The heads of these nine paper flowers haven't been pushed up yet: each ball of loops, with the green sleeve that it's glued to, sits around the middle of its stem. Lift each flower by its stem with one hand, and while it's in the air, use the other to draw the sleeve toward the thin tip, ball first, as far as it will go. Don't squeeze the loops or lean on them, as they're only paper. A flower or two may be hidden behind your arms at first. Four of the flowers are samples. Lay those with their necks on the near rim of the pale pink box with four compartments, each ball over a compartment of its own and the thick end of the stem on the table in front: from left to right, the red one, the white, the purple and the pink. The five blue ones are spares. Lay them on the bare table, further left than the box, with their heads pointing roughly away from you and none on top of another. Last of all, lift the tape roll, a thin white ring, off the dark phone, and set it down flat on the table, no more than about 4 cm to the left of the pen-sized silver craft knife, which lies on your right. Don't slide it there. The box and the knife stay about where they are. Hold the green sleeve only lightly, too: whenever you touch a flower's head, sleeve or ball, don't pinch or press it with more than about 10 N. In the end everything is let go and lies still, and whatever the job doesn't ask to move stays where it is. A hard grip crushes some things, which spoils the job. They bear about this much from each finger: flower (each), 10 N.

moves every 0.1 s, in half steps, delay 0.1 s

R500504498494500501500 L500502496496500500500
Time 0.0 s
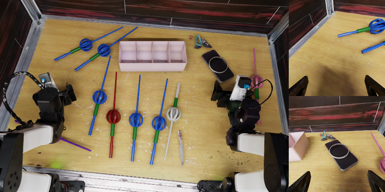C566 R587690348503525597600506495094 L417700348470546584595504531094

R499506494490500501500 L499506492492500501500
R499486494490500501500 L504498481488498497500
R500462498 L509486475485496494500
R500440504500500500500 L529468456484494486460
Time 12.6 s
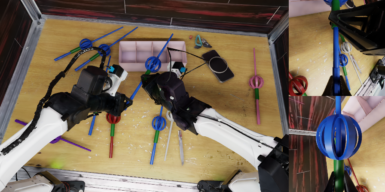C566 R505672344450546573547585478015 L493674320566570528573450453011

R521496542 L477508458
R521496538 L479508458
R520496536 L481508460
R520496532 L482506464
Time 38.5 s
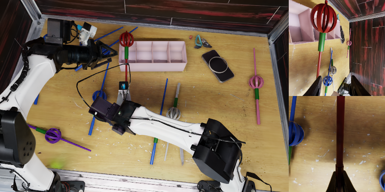C566 R488699321499587549600500501011 L479664360584548526551414494049

R507584495498500496500
R509576493496500497500
R504546498
R500524498
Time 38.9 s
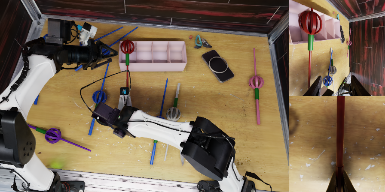C566 R490711320501588547600498501011 L479664360584548526551414494049

R500516500
R504516498
R507516495498500498516
R507514495498500498516
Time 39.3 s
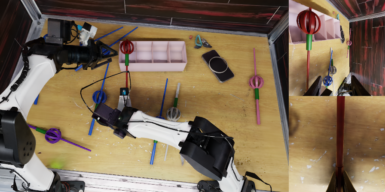C566 R489711320500588548600499501017 L479664360584548526551414494049

R511512493498500496510
R515510488495500495500
R518492484495500495500
R520474479495500495500
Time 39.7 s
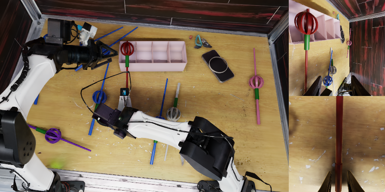C566 R489711320500588548600499501027 L479664360584548526551414494049

R533452486493500495513
R544428495492500499513
R571414520492504503507
R595412539491506505500
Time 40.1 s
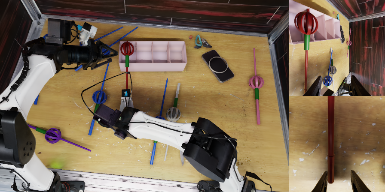C566 R493708318503590544600495502039 L479664360584548526551414494049

R632430561488512501500
R653452566484514498500
R657464566482516500500
R651466564484516502500
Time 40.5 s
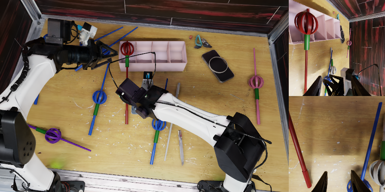C566 R515697331507592539599497490039 L479664360584548526551414494049

R632472557489514505500
R615478549491512507500
R584490532493508507500
R561498521495506505500
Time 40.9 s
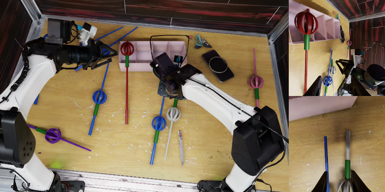C566 R537695343510594533597498477039 L479664360584548526551414494049

R531500504
R518504496
R509502493
R505496495
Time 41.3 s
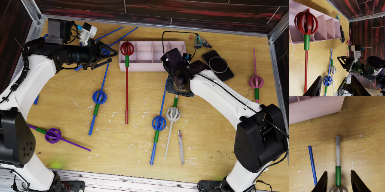C566 R540696343510595531597497476039 L479664360584548526551414494049

R502490500
R502488500
R502490500
R502488500
